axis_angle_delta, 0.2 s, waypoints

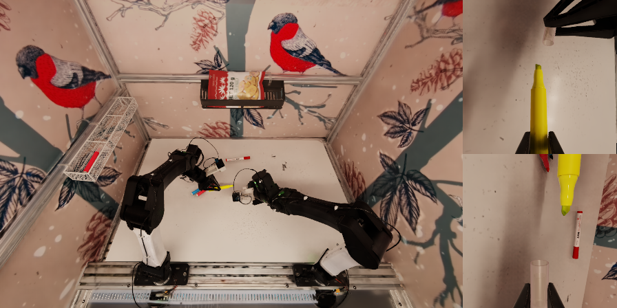R 328 -41 111, 61 36 -70, 71 15 69, 15. L 322 103 125, -12 -71 -70, -88 -24 40, 14. Camera -100 46 874, 64 0 -77, 0 -100 1

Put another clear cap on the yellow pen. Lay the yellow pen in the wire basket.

right position: 1.3 1.3 3.2; rotation: 0.71 -0.70 -0.09 7.1; gripper: 0.0
left position: 0.4 -0.7 1.9; rotation: -0.80 -0.58 -0.12 3.8; gripper: 0.0
